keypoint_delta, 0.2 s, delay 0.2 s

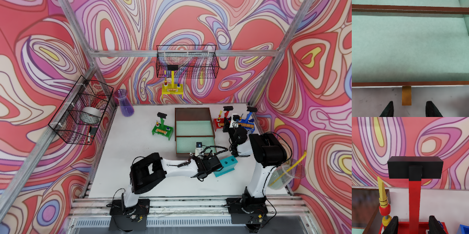R 341 750 608, -6 0 100, 100 0 6, 34. L 124 818 367, 3 69 72, 100 -5 0, 33. Camera 885, -1 77 64, 100 1 0

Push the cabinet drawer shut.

R500500500495500499504500500 L500525498496507496487502495
